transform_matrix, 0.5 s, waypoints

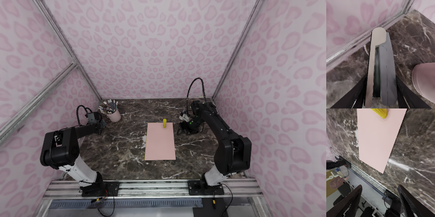R 271 -188 160, -14 48 -87, 22 -84 -50, 73. L 418 455 37, 53 42 -74, 71 -69 12, 54. Camera -47 -60 802, 64 0 -77, -1 -100 0
right matrix: 0.964 0.224 -0.144 0.271 0.266 -0.838 0.477 -0.188 -0.014 -0.498 -0.867 0.160; gripper: 0.073
left matrix: 0.461 0.713 0.529 0.418 0.586 -0.692 0.422 0.455 0.667 0.115 -0.736 0.037; gripper: 0.054

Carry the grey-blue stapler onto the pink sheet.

right matrix: 0.964 0.224 -0.145 0.271 0.266 -0.837 0.478 -0.188 -0.014 -0.499 -0.866 0.160
left matrix: 0.434 0.714 0.550 0.411 0.580 -0.688 0.436 0.448 0.689 0.130 -0.713 0.068; gripper: 0.044
